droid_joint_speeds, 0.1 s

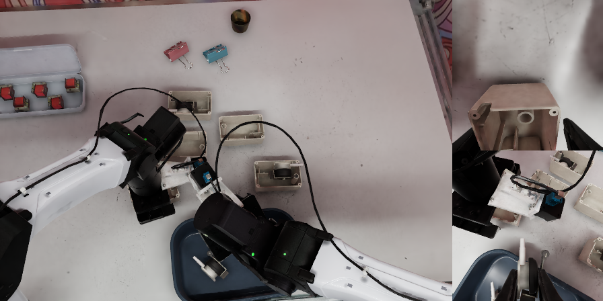R joints 63 79 52 -28 15 21, 200 -12 127, 49 38 -79, 60 -80 -1, 21. L joints -36 104 66 -50 3 37, 257 107 28, -1 -7 -100, -95 -32 3, 77. Camera 10 -15 878, 38 -2 -93, 1 -100 2

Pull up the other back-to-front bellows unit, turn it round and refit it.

[0.00, 0.00, -0.01, 0.03, 0.01, -0.03, 0.88, 0.02, 0.00, 0.00, 0.01, 0.00, 0.01, 0.17]
